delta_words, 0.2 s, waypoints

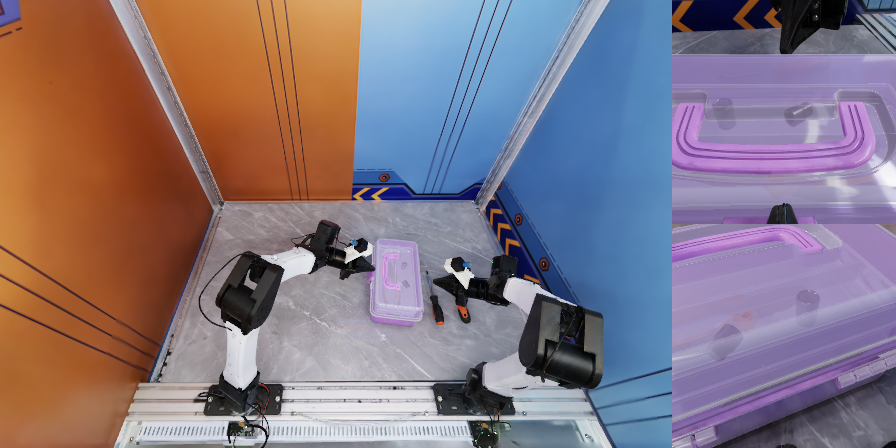R 315 772 424, -79 44 43, 48 1 88, 0. L 106 746 458, 94 33 -13, -14 0 -99, 0. Camera 880, 0 76 65, 100 0 0

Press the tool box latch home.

R open 1 L right 3 down 28 away 6 ccw 1 tipleft 1 open 1
